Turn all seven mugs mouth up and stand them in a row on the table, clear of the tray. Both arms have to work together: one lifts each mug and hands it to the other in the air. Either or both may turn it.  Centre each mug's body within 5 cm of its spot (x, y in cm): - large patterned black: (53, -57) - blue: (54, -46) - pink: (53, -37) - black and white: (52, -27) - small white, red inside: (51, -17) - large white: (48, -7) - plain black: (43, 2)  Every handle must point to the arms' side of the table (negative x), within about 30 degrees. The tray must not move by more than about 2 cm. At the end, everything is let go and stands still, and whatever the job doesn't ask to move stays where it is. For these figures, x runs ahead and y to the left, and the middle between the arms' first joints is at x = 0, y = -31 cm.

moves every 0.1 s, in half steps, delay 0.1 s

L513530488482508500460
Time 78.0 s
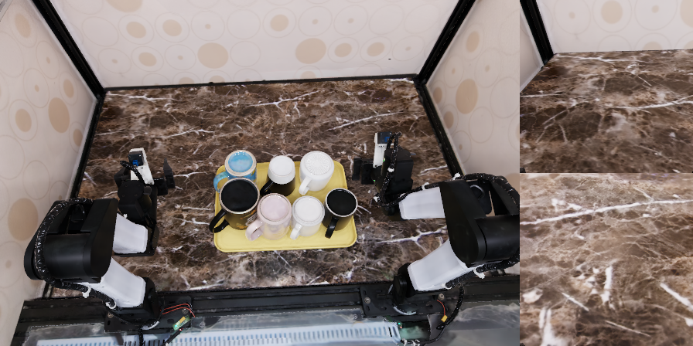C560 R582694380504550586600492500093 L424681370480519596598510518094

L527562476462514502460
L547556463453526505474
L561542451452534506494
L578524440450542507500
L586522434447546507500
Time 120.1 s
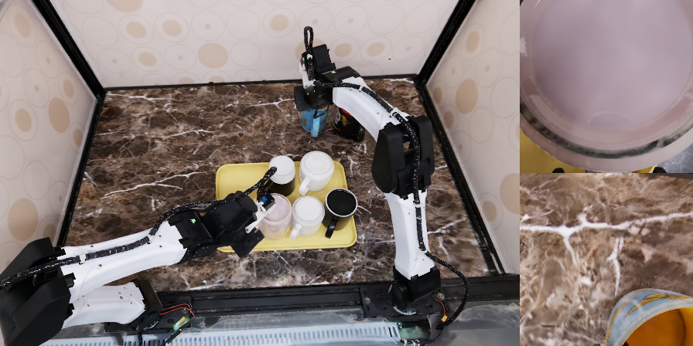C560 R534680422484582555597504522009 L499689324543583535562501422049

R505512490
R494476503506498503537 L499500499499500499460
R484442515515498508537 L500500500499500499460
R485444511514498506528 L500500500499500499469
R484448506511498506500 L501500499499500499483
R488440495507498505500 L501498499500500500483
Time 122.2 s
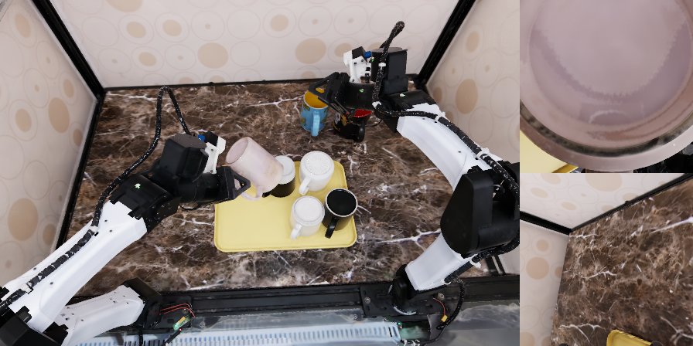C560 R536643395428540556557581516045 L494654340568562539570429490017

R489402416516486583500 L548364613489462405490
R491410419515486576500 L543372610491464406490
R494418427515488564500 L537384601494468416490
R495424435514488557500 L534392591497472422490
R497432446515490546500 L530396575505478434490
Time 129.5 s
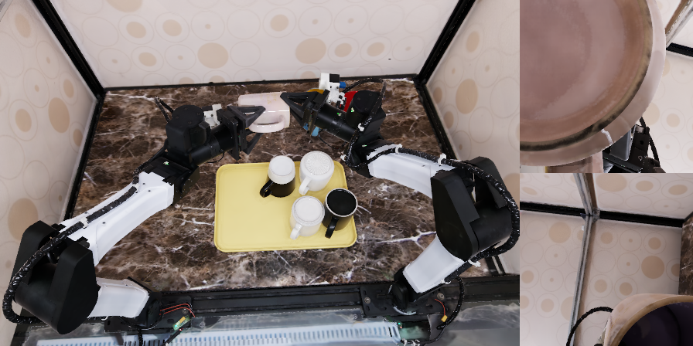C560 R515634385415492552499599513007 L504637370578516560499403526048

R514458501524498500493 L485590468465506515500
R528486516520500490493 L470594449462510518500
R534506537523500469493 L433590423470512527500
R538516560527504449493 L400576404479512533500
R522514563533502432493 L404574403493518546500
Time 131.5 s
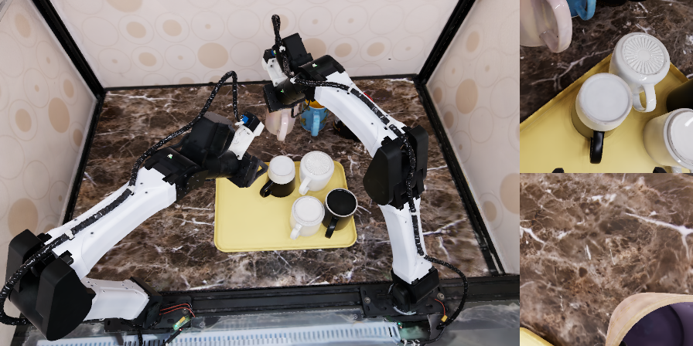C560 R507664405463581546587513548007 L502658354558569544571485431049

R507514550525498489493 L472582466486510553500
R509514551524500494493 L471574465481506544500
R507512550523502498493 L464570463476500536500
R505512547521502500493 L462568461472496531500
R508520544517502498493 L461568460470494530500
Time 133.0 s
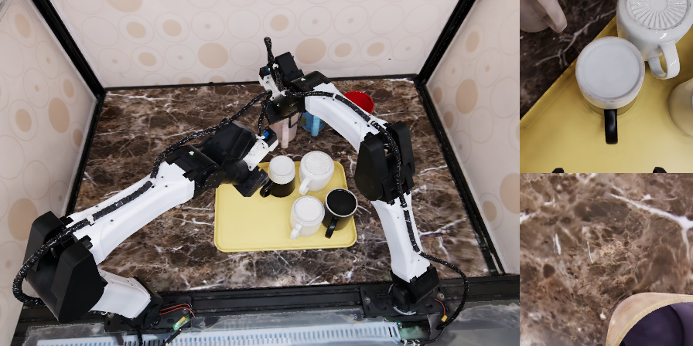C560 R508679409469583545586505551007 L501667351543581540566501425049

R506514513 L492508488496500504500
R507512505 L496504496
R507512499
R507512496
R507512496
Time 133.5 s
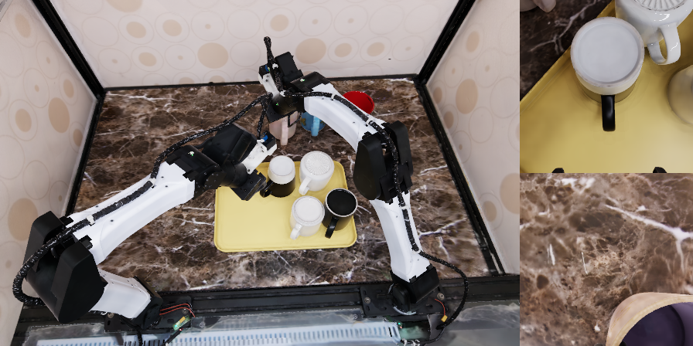C560 R508680412469582548586503550007 L500668349541583537566500425049

R507512496 L511504515506498495500
R507510496 L523506528512496489500
R506510495 L532546533510496491500
R506510495 L535590530506496495500
R506510495 L531620523500498500500
R506510495 L526622520499498501500
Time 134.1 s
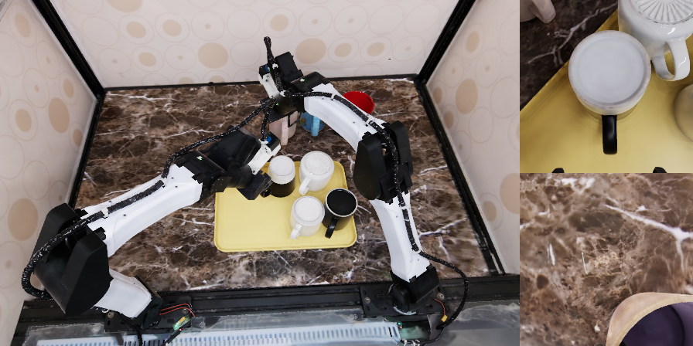C560 R508680412469582548586503550007 L503676352542582539567501426049

R506510495 L520594519501498499500
R506510495 L519576518503498497500
R506510495 L514554512
R506510495 L510542508501500499500
R504510496 L506526503
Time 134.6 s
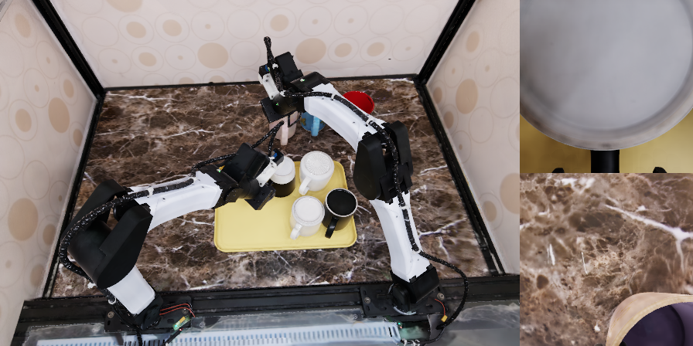C560 R508680412469582548586503550007 L506693354540584537568500427049

R504510496 L503518503
R506510495 L500514500
R506510495 L499514499
R506510495 L499514499
R504510496 L497514497
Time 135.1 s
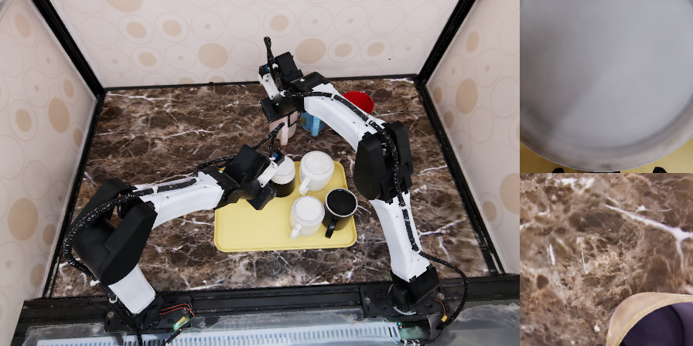C560 R508680412469582548586503550007 L506694355541583538568500427049

R504510496 L497514497
R504510496 L497512497
R506510495 L499506499
R504510496
R504510496
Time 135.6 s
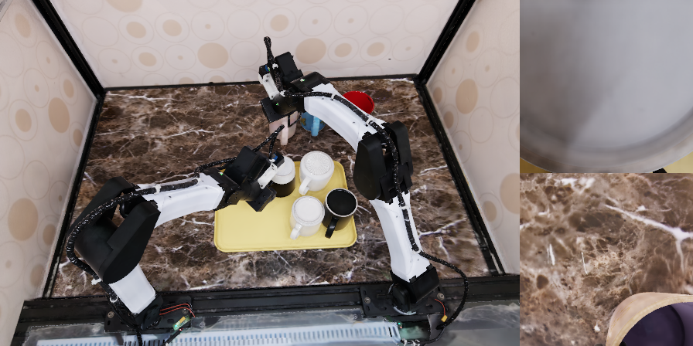C560 R508680412469582548586503550007 L506696355541583538568500427049

R506510495
R492478500504498504539 L499500499500500500460
R477448505512496511539 L499500499500500500460
R477450499509494510528 L499500499500500500469
R472448496508494512500 L500500500500500500486
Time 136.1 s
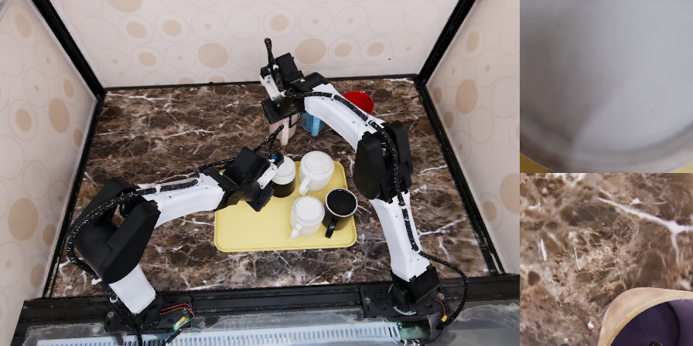C560 R510681412472583548587502549045 L506696355540583538568500427014

R481438482502494509500 L500500500500500500486
R487426471500494506500 L500500500500500500487
R485372468504494513500 L503470497499500499490
R480320469509496522500 L507442496497498494490
R469264472518498543500 L506388500494490481490
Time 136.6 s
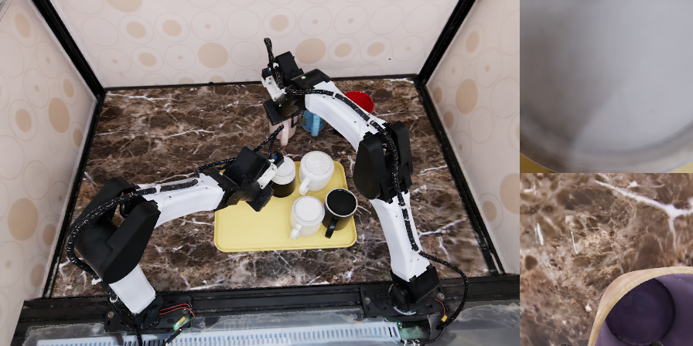C560 R512679409475586544587501549045 L506696355540584537568500427014

R460226474524500562500 L504336507493480466490
R468218462523502582500 L503306524490466441490
R478208455523502597500 L503292543491454424490
R502230442521504607500 L506316548483448416490
R510250437524502613500 L515344543478450412490
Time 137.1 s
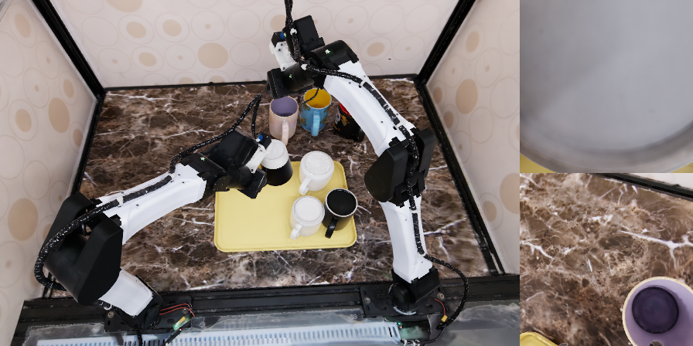C560 R511648407455574550587523544045 L502677355548580537579479442014

R515290430524500616500 L528362537473454411490
R515308430528498618500 L538358539478454407490
R517334423531494615500 L540352545481456404490
R518346416534492612500 L539348546484456401490
R516362407537488607500 L535352544484456401490
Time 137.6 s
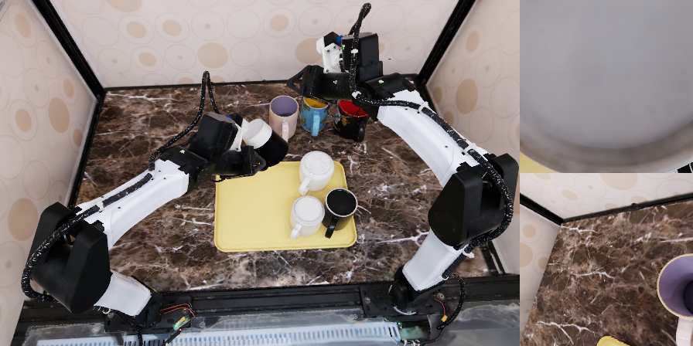C560 R523638395432546557569567528045 L503667360564566539576437482014

R515370403540486601500 L533356543484458401490
R512386403541484590500 L532356541485460403490
R514402402540484583500 L529354541488462406490
R513412407537484571500 L525358539493468412490
R512416411537486561500 L522362534497472419490
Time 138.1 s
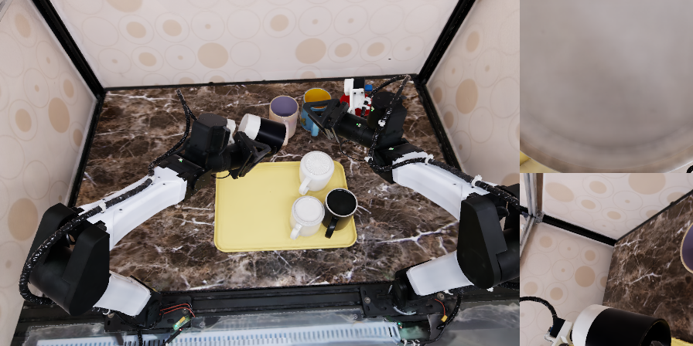C560 R531646382423514562534591522045 L506660366574547549541412522014

R508412425536486551500 L520374528502478431490
R505416434535488544500 L517384525507482442490
R500416446532488533500 L514394522512486454490
R497428455528488526500 L513404518517492463490
R493430466527488518500 L513410515523496471490
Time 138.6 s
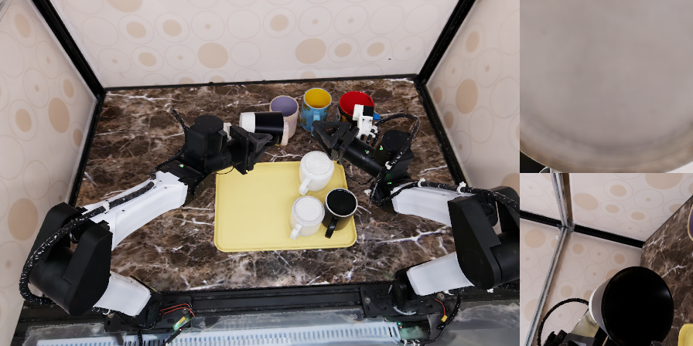C560 R535650374423497564514597521045 L507655369576533556511409539014

R491430473526488514500 L511416512525498477490
R489430475526488511500 L511418512526500482490
R487430474526488508500 L509422510526500484490
R487432474526488508500 L509424510526500484490
R487434474526488508500 L509426510526500487490
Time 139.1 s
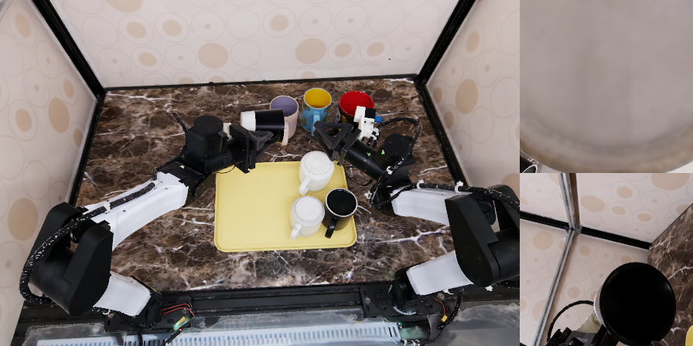C560 R535649373423494563511597522045 L508653369577530557506408540014

R489438475524490508500 L507432510523500487490
R493444480519492507500 L504440507520500490490
R496456487515496505500 L503448506516500491490
R498468491511498503500 L501458504513500494490
R497484500 L500468503510500496490
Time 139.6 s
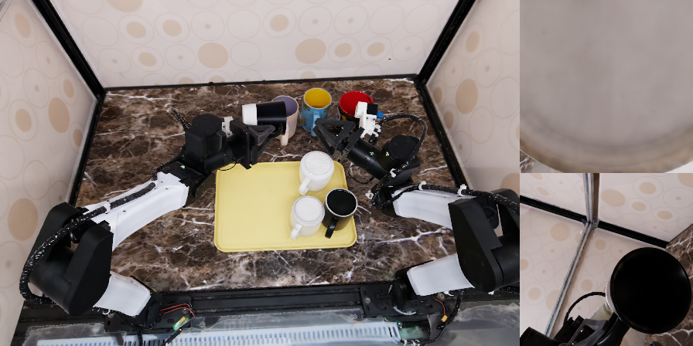C560 R535643370421486559507595531045 L509648370578522559502406533014

R497494503 L500478500506500497490
R497498503 L499488499
L499494499
hold
R501502504
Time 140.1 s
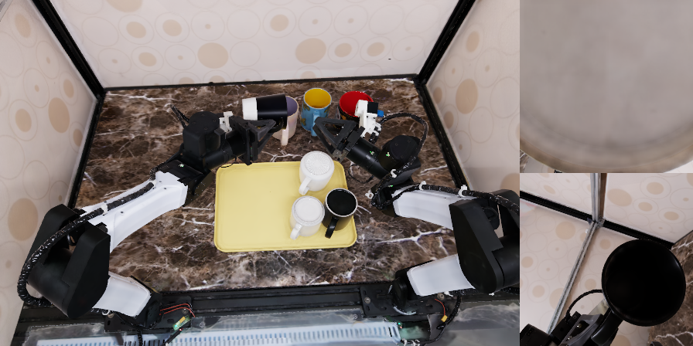C560 R534641370420484558506594533045 L509644371578518560500404529014

R500502503 L500506500
R500504503 L500506500
R501504501 L500506500
R501506501 L500504500
R501504501 L500506500
R501504501 L500506500
R501504501 L500506500
R501504501 L500504500
R501504501 L500504500
L500504500
hold
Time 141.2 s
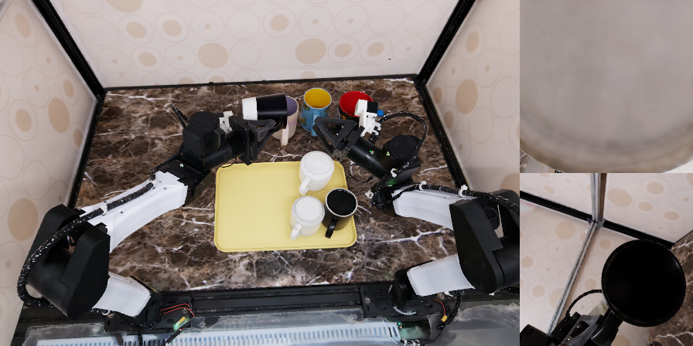C560 R534641370420484558506594533045 L509644371578518560500404529014

hold
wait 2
R492502512500504500500
R485504522499508499500
R456502537499506499500
R430506547497502497500
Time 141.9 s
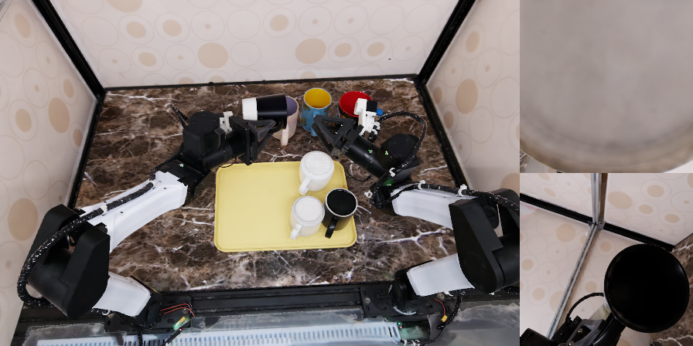C560 R533640371421484559506594533045 L509644371578519560500404530014

R419506554
R422506554499502496500
R438502548
R448502541502502496500
R463506531
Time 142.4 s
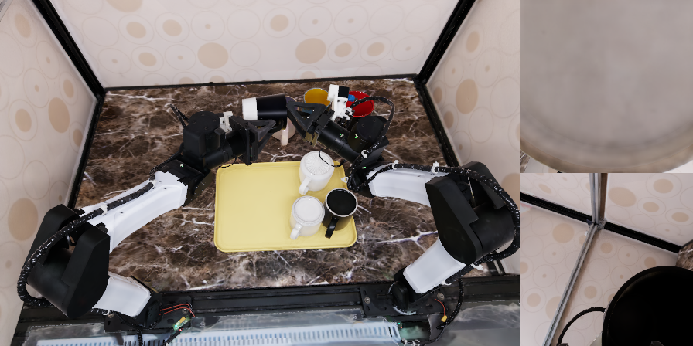C560 R518638380420484558505594533045 L509644371578519560500404530014

R472508523
R482512513
R488514508
R491514505
R493514504
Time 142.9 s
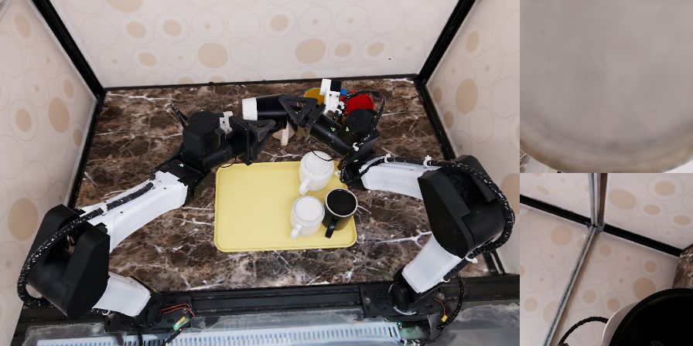C560 R514637383421484559506594533045 L509644371578519560500404530014

R493514504
R493512504
R494510503
R496504501
hold
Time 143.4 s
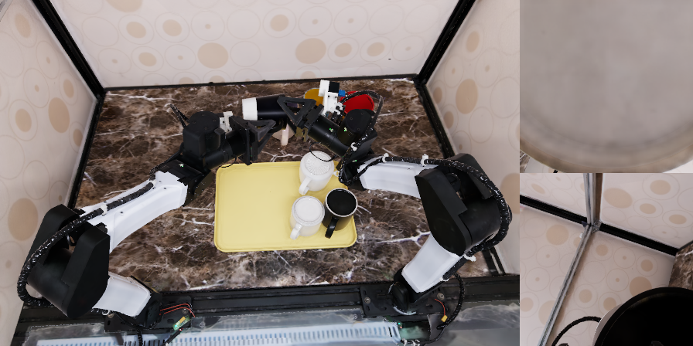C560 R514639384420486559507594533045 L509644371578519560500404530014

hold
R500500500501500501464
R500500500500500500464
R500500500501500501480
hold
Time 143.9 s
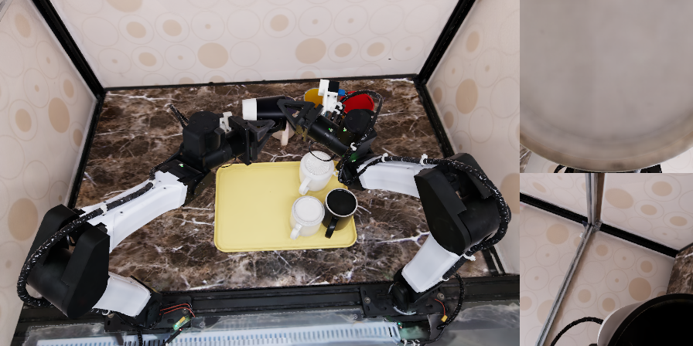C560 R513639384421485559508593535013 L509644371578519560500405531014

hold
hold
R500502500496498501507
hold
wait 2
R503476497505500506490 L500524497494502505536
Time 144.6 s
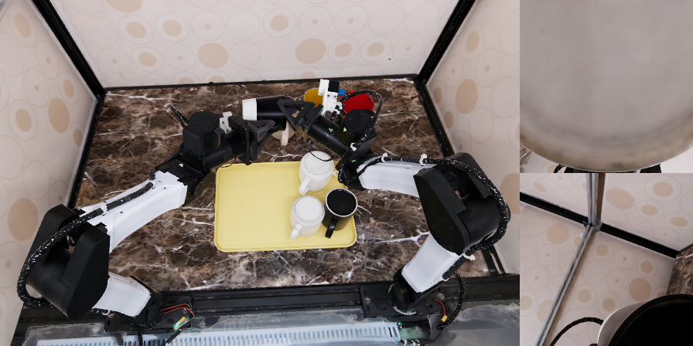C560 R513639384421485559508593535013 L509644371578519560500405531014

R506450495512500511490 L497550494485500508536
R502450490514498509490 L499556490481502509527
R501438483522496510491 L498572489474502510500
R513462499520496498491 L486572475471504510500
R525488515518498487491 L475570463468506510500
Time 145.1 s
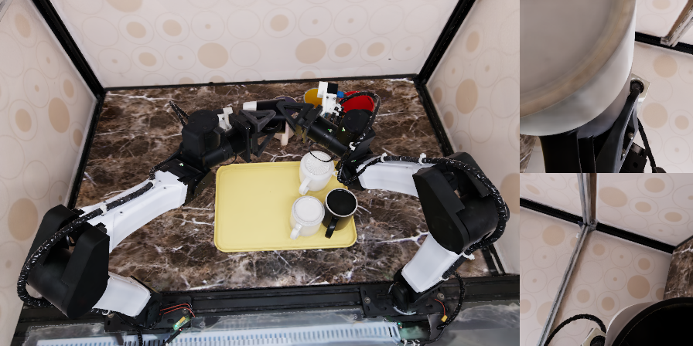C560 R513641384420487559507595530010 L509642371578516560501403525048

R522508534517498465491 L451552439476512506500
R517528552520502447491 L431530417486516502500
R490528549524498428491 L403532431499518499500
R464522538527492416491 L393548451506522497500
R445508523532486410491 L389606490503522503500
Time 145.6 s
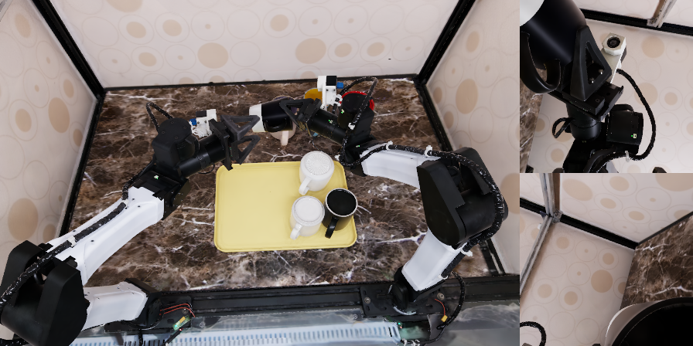C560 R515648392419508558531590530009 L498635362582508557500401514049

R433504512533482408491 L387642513498522507500
R427512506532480407491 L403646521495522507500
R433522507529480407491 L416638517493524504500
R443526508529482409491 L437616508493522501500
R450522507529482412491 L449602503489518499500
